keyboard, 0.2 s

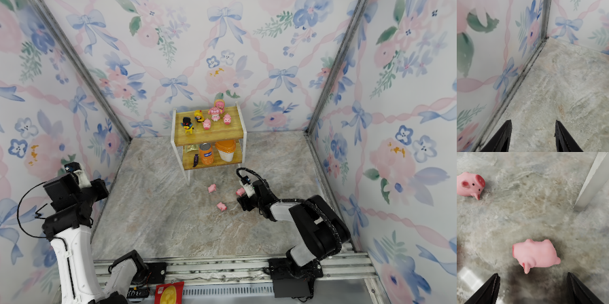R 50 870 409, -48 70 53, 80 10 59, 69. L -513 610 340, -36 58 74, 90 -1 44, 48. Camera 892, -3 78 62, 100 3 0

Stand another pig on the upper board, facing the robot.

R> a3 f4 w3
